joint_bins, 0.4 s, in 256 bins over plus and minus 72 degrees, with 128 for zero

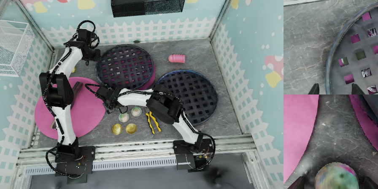R joints 62 125 89 -36 11 31, 264 101 14, 33 17 -93, 46 -89 0, 81. L joints -11 127 113 -47 0 0, 538 207 116, 48 -8 -88, -17 -99 0, 43. Camera -139 -50 899, 46 -1 -89, -6 -100 -2

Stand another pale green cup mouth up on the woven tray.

128 128 129 127 128 127 190 128 128 128 128 128 128 121
